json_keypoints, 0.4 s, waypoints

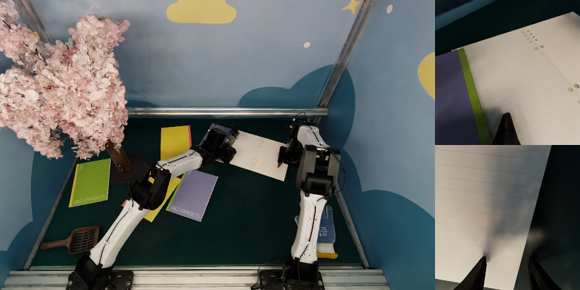R 456 -370 16, 1 10 -99, -30 -95 -10, 49. L 540 -142 23, 54 -60 -59, -74 -68 1, 0. Camera -130 -63 885, 63 -1 -78, 0 -100 1
{"right": {"points": [455.1, -382.0, 135.2, 466.2, -337.2, 19.1, 445.8, -402.8, 12.4]}, "left": {"points": [475.1, -70.1, 94.1, 532.5, -148.4, 22.8, 547.3, -134.8, 22.7]}}

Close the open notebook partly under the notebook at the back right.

{"right": {"points": [459.2, -369.7, 128.9, 470.0, -322.5, 13.7, 449.9, -388.5, 5.7]}, "left": {"points": [465.7, -70.1, 63.1, 517.1, -145.1, -15.8, 531.9, -131.7, -16.4]}}
